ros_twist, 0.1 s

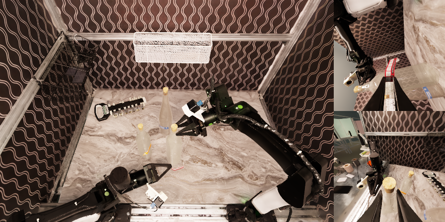R 219 15 344, -29 92 -25, 96 29 -3, 29. L 130 51 217, 39 -92 -1, 26 12 -96, 18. Camera -125 54 892, 62 0 -79, 1 -100 0

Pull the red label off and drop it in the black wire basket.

right_twist: {linear: {x: -0.012, y: 0.003, z: 0.003}, angular: {x: 0.01, y: -0.01, z: 0.05}}
right_gripper: {position: 0.000}
left_twist: {linear: {x: 0.000, y: -0.002, z: -0.003}, angular: {x: 0.00, y: 0.00, z: 0.00}}
left_gripper: {position: 0.003}
